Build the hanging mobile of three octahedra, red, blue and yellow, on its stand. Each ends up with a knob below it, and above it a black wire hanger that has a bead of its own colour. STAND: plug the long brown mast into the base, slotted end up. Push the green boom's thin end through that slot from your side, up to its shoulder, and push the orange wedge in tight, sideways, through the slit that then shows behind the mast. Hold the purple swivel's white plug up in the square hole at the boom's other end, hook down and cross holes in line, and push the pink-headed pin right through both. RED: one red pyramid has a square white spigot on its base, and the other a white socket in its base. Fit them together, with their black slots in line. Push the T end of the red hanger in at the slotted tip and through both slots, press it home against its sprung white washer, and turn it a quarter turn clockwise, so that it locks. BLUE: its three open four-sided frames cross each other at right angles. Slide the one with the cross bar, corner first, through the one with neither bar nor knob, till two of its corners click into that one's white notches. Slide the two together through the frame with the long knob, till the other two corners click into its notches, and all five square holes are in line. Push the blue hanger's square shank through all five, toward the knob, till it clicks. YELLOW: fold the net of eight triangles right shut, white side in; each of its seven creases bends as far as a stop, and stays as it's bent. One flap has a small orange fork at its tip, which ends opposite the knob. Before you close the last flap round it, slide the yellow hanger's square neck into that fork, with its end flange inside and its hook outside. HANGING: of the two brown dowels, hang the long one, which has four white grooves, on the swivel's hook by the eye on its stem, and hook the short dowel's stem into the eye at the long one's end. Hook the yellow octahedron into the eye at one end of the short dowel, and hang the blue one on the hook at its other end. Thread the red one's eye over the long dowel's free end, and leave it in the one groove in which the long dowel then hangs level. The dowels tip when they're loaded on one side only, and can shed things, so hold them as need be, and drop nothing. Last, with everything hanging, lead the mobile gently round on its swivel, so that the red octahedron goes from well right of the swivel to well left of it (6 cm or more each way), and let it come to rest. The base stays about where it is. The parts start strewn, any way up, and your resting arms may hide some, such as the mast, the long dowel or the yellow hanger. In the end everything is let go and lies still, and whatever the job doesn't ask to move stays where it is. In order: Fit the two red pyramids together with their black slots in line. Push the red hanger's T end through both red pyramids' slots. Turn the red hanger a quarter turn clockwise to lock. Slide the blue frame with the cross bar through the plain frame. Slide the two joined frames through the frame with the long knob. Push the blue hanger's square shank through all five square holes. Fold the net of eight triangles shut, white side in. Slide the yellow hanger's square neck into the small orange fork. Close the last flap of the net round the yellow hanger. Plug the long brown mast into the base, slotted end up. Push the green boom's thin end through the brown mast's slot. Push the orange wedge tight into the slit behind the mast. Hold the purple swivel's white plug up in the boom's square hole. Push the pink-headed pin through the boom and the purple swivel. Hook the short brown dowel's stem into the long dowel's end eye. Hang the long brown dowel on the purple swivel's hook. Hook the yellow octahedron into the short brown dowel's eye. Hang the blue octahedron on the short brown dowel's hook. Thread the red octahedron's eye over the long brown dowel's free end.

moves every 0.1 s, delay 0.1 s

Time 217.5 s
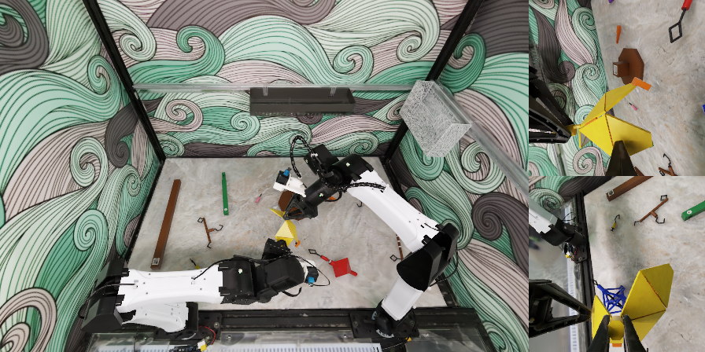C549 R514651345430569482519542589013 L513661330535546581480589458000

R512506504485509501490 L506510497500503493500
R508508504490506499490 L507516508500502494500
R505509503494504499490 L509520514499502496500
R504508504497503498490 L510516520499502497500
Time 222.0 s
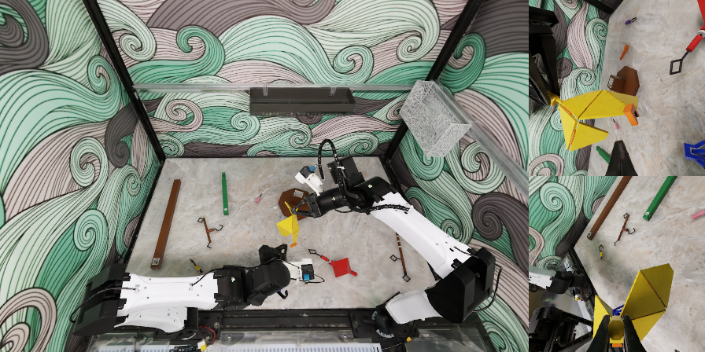C549 R521653352420559510553561559012 L515667331547537580516585450000

R507486523503530510490 L513492520493498476500
R507484523503530510490 L514493523493498477500
R506484521504528510490 L514494528494499478500
R506484520504527510490 L514494532494500479500
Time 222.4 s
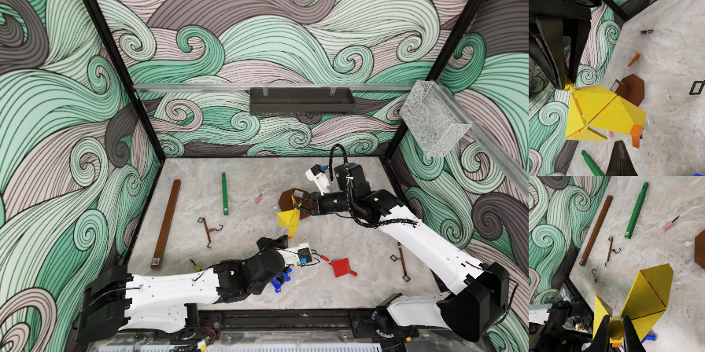C549 R524653357423556531564565542012 L516665338549532581537577447000

R505485516505520508490 L507496532496501484500
R502485510504513507490 L502497529498503489500
R497486502504505506490 L500495526500504493500
R495488496503501506490 L500495526500504496500
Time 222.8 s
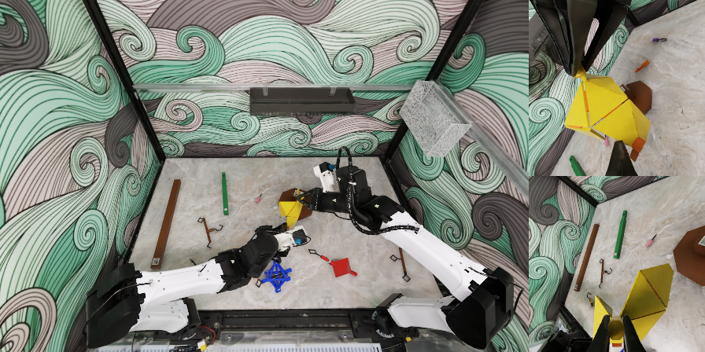C549 R527652363430553549570565529012 L515665349551529581548568445000

R494489492502498505490 L503494522501504498500
R496489494503499505490 L509492516501505499500
R498491496503499503490 L511487511502504498500
R499494499503499502490 L511483509503503497500
